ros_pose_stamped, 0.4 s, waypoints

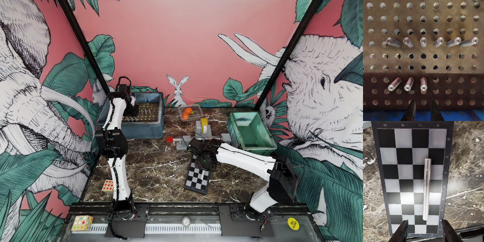R 194 -80 114, 14 -2 -99, -28 -96 -2, 42. L 518 350 172, 36 1 -93, 2 -100 0, 19. Camera -120 43 879, 64 0 -77, 0 -100 0
right_pose: {position: {x: 0.1944, y: -0.0798, z: 0.1145}, orientation: {x: 0.987, y: -0.141, z: 0.070, w: 0.002}}
right_gripper: {position: 0.0419}
left_pose: {position: {x: 0.5175, y: 0.3503, z: 0.1718}, orientation: {x: -0.983, y: -0.009, z: -0.181, w: 0.003}}
left_gripper: {position: 0.0195}

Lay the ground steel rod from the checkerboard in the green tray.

right_pose: {position: {x: 0.2006, y: -0.0777, z: 0.1125}, orientation: {x: 0.995, y: 0.082, z: 0.057, w: -0.004}}
right_gripper: {position: 0.0429}
left_pose: {position: {x: 0.5163, y: 0.3501, z: 0.1692}, orientation: {x: -0.984, y: -0.009, z: -0.177, w: 0.003}}
left_gripper: {position: 0.0197}
